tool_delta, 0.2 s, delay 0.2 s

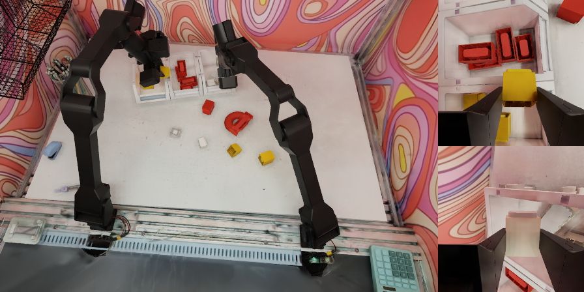R 27 704 720, -14 72 68, 12 69 -71, 27. L -179 686 657, 38 90 20, 10 17 -98, 27. Camera 811, 2 88 47, 100 -2 0

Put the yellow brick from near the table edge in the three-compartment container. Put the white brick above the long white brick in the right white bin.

R498502506500500500473 L461479503503504513473
